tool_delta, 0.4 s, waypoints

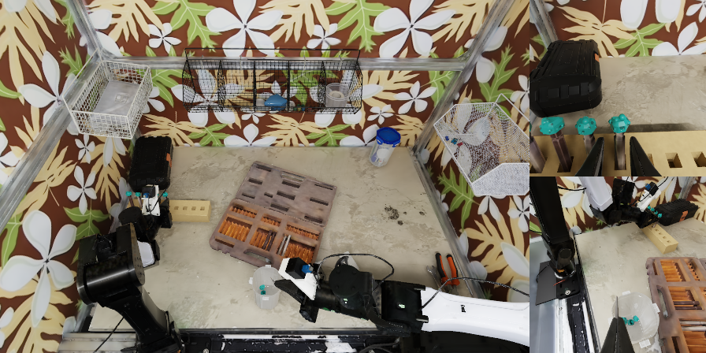R 33 657 217, -85 42 32, 36 2 93, 2. L -336 794 532, 4 29 96, 100 1 -5, 22. Camera 885, 0 78 63, 100 0 0

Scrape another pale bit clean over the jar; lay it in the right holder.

R500500500500500500498 L481502515501493498501
